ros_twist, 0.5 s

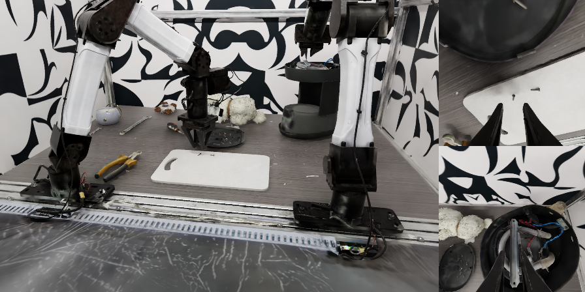R 505 -253 284, 71 4 -70, 5 -100 -1, 22. L 266 55 42, 1 -2 -100, -41 -91 1, 28. Camera -550 -138 393, 91 15 -39, 16 -99 0

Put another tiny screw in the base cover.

right_twist: {linear: {x: 0.001, y: -0.001, z: 0.001}, angular: {x: 0.00, y: 0.00, z: 0.00}}
right_gripper: {position: 0.023}
left_twist: {linear: {x: -0.003, y: 0.001, z: -0.002}, angular: {x: 0.01, y: 0.01, z: -0.01}}
left_gripper: {position: 0.028}
